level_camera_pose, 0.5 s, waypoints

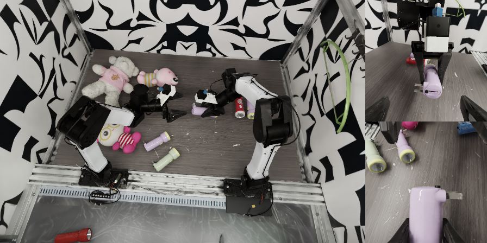R 108 810 485, -69 71 -14, -14 5 99, 36. L 13 759 490, 98 13 14, 15 -8 -99, 87. Camera 918, 2 88 47, 100 -2 0
R527703371431571486486505599036 L503690372598513514515492401087

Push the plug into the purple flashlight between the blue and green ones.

R525697373424565491490502599018 L504692373598514515516489402087
